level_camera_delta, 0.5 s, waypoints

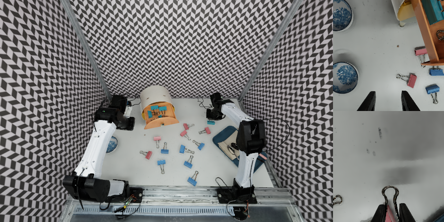R 314 800 575, 2 95 31, 99 3 -13, 19. L -213 628 404, 3 92 40, 100 1 -10, 31. Camera 880, -1 78 63, 100 1 0

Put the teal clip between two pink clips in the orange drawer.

R414418493516488524485 L503495498503500499501
